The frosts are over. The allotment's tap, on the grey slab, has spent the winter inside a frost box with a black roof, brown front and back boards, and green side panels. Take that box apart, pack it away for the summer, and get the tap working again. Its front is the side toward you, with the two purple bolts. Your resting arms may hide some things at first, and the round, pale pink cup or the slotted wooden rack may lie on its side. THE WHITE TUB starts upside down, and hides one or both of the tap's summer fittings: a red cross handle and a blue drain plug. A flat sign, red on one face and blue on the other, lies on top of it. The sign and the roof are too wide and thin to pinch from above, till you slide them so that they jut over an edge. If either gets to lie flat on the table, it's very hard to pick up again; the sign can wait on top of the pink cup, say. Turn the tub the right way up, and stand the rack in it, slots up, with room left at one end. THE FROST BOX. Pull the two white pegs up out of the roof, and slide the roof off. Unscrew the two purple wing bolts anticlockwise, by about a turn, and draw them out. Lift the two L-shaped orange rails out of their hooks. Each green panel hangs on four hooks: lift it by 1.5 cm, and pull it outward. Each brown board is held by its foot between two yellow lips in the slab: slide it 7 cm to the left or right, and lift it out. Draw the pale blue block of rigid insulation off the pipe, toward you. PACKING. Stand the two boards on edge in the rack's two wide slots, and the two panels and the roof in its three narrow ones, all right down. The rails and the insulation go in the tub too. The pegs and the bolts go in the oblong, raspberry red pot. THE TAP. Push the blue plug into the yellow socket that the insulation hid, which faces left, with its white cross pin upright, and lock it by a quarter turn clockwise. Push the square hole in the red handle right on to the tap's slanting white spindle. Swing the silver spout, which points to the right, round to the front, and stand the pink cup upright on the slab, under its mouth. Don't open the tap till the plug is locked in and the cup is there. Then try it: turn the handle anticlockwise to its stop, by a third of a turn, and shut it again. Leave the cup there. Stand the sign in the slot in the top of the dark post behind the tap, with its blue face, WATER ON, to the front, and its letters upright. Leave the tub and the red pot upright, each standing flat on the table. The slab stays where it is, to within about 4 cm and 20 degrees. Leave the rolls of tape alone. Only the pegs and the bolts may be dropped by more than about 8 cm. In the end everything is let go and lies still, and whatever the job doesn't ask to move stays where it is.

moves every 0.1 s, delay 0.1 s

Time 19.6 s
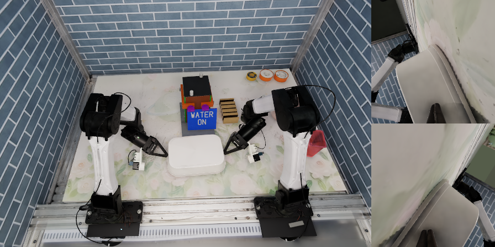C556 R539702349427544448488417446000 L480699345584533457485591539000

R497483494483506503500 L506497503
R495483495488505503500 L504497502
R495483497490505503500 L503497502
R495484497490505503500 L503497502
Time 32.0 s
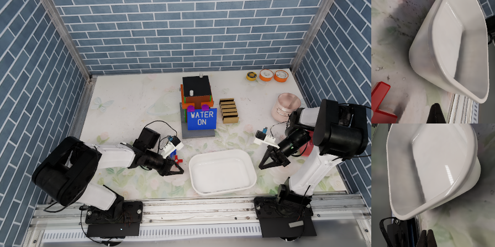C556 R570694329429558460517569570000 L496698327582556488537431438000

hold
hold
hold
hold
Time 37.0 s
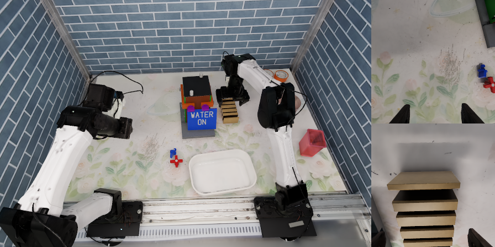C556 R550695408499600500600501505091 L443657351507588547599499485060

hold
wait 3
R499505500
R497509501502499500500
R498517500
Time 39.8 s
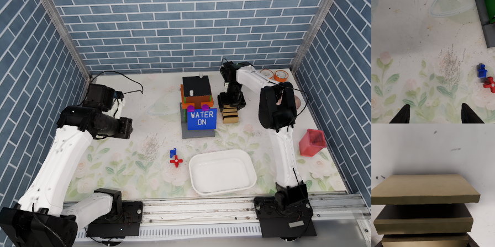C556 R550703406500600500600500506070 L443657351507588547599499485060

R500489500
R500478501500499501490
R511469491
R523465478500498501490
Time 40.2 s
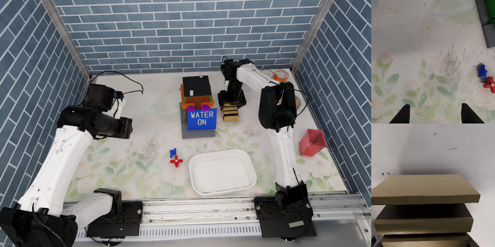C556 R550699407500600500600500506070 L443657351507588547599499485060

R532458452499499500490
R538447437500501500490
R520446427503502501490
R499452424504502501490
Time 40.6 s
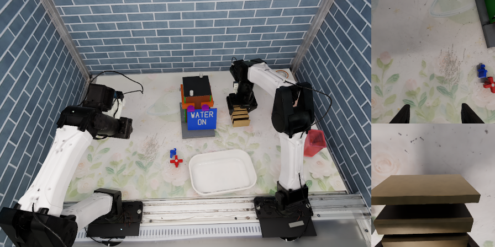C556 R560689391501600496600499506070 L443657351507588547599499485060

R477467423502502501490
R461478423
R453487425500503501490
R452490427500506502490
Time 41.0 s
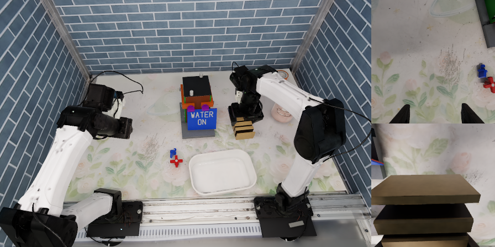C556 R551676363501600499599499511070 L443657351507588547599499485060

R448493431501506503490
R445496434501506503490
R446506437500505503490
R449514440500504502490
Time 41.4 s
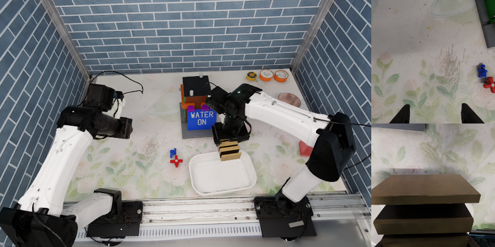C556 R532674339499600500599501516070 L443657351507588547599499485060

R465519454500505501490
R476521468500506501490
R487520482499506500490
R493518490500505499490
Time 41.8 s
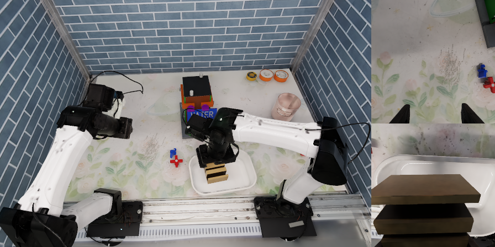C556 R524679324499600499599501517070 L443657351507588547599499485060

R496514495500504500490
R497511497
R499509500
R499507500
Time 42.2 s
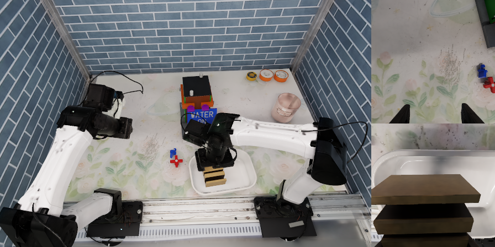C556 R523681323499600499599501515070 L443657351507588547599499485060

R499506500
R500506500
R500506500
R500504500
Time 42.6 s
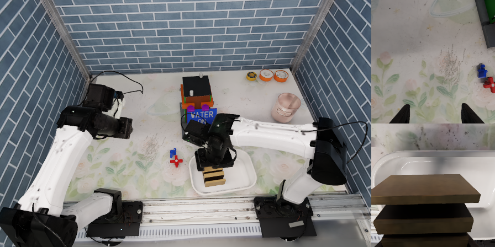C556 R523681323499600499599501514070 L443657351507588547599499485060

R500503500
hold
hold
hold
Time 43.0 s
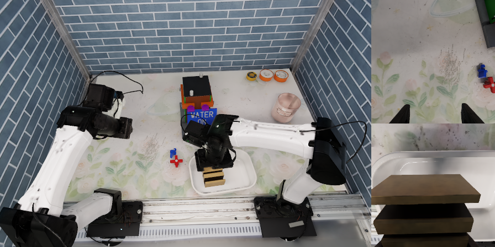C556 R522682323499600499599501513070 L443657351507588547599499485060

hold
R498508501500500502490
R495516502501500504490
R496522502501500504490
R495521502501501504490
R493518503501501504490
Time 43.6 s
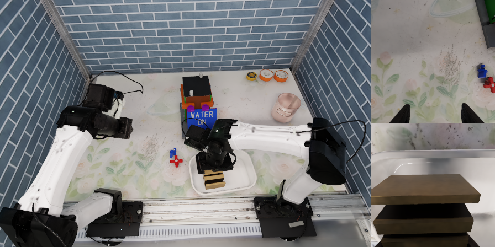C556 R523689323499600499599501513070 L443657351507588547599499485060

R492517504501501504490
R493518503501500503490
R494519503
R496518502
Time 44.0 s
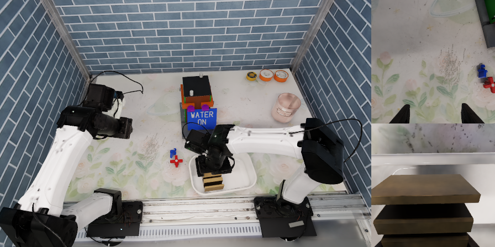C556 R523694323498600499599502513070 L443657351507588547599499485060

R496518502
R498515501500500501490
R498513501
R498508501
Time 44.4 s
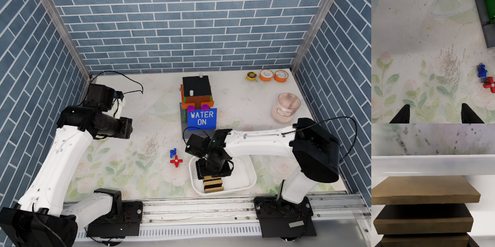C556 R523701323499600499599501513070 L443657351507588547599499485060

R498503501
R498500501
R497499501
R498499501
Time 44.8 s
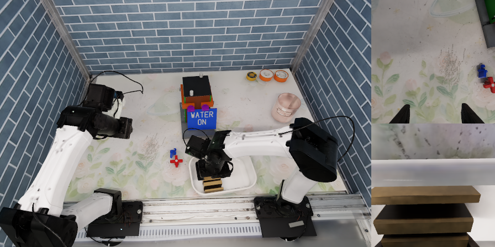C556 R523702323498600499599502513070 L443657351507588547599499485060

hold
hold
R499499501499500500514
R499499501499500500512
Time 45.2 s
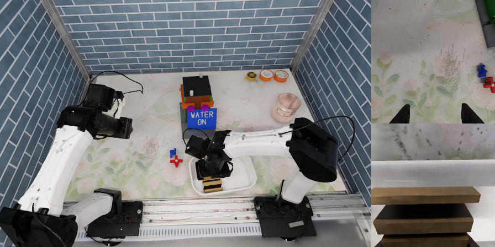C556 R523702323498600499599502513070 L443657351507588547599499485060

R499499500500500500511
hold
hold
hold
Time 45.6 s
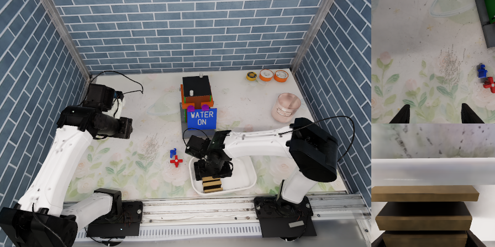C556 R523702323497600499599503513081 L443657351507588547599499485060

R507489498499500496500
R516480494497500493500
R511463500500499495500
R505450506503497499500
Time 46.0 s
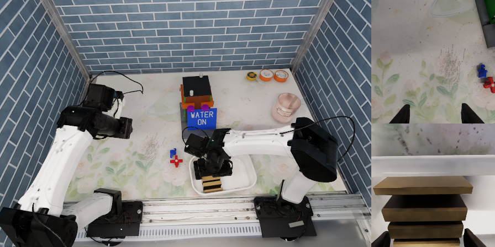C556 R523698322501600497599500513081 L443657351507588547599499485060

R499443525510496503495
R499444541514495505495
R501447557518497503491
R501448565521497502494
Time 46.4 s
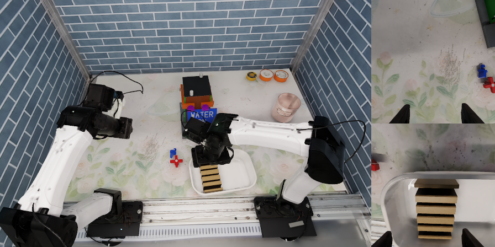C556 R519682331493600506599506515076 L443657351507588547599499485060

R496447568524496501491
R493450570524497500494
R490452572525498498490
R487452575527500498493
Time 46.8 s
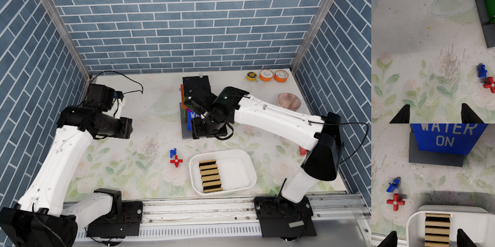C556 R515662355486594531598510517062 L443657351507588547599499485060

R482446580532503500489
R477441586537506502492
R480456578538508501486
R485474567536510499489
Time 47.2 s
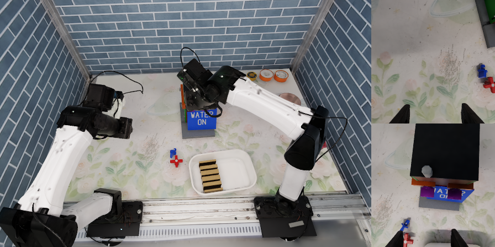C556 R507646379484579559598508516047 L443657351507588547599499485060

R494494547529510497489
R496504536524509497494
R498507525517507497495
R498504519514506499500
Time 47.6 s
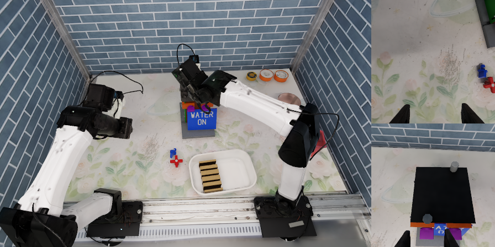C556 R506648389492566575600501510036 L443657351507588547599499485060

R497499514510504500500
R498499509507503500500
R498498507506502500500
R498500505504502500500
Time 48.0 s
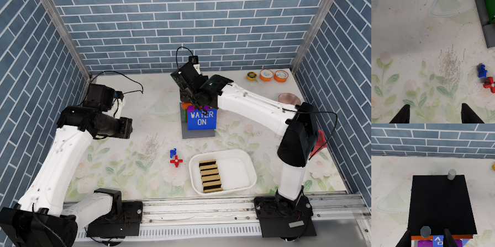C556 R506647392494561579600501507035 L443657351507588547599499485060

R498501504504501500500
R498502504503501500500
R498502503
R498501501
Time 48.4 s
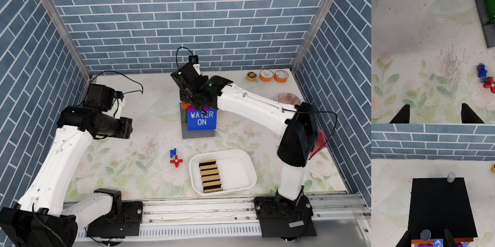C556 R506647393494559580600501506035 L443657351507588547599499485060

hold
hold
hold
hold
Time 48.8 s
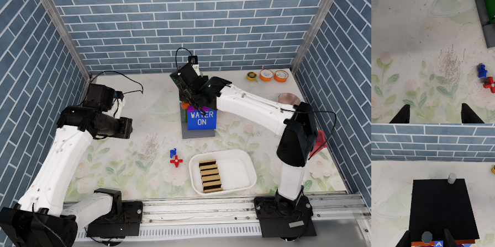C556 R505647393494558581600501506035 L443657351507588547599499485060

hold
R498506502501500501500
R496511504
R497517505
R498519505
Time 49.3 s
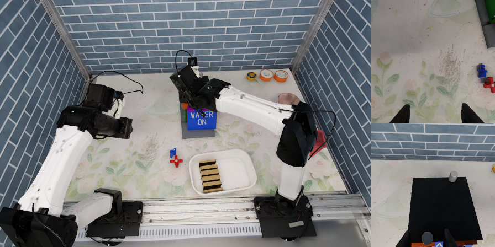C556 R505650393495558581600501506035 L443657351507588547599499485060

R499517504500500500500
R500513504
R500505504
R501501503
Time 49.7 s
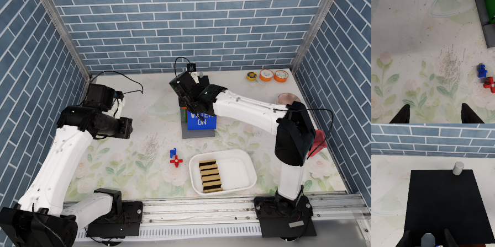C556 R504657394495559581600500507035 L443657351507588547599499485060

R501499503
R501498503
R501498502
R502499502
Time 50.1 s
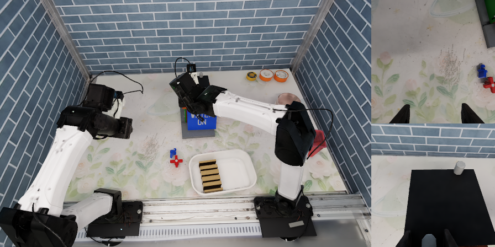C556 R504657394495558581600500507035 L443657351507588547599499485060

R501499501
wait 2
R500499500500500501466
R500499500500500500466
R499500500500500501487
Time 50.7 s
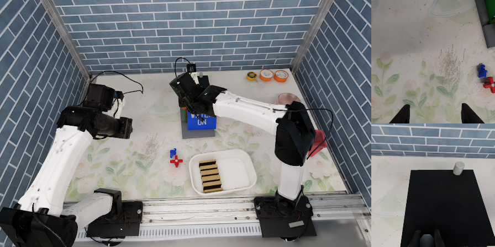C556 R504656394495558581600500506013 L443657351507588547599499485060

R499500500500500501488
R500500500499500500488
hold
R501494498
R502489497498499498490
R501480498
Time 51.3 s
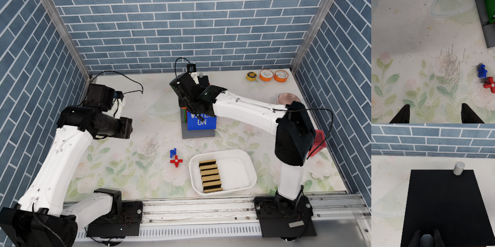C556 R504656394495559581600500507013 L443657351507588547599499485060

R501473499500500500490
R500475500
R500481500500500500490
R501489500
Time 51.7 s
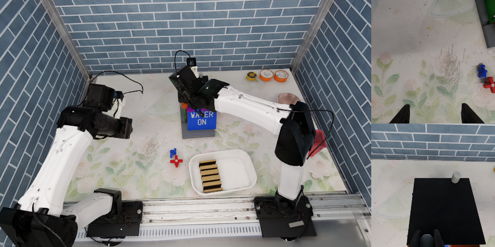C556 R504649394494558581600501507013 L443657351507588547599499485060

R501494500
hold
hold
hold
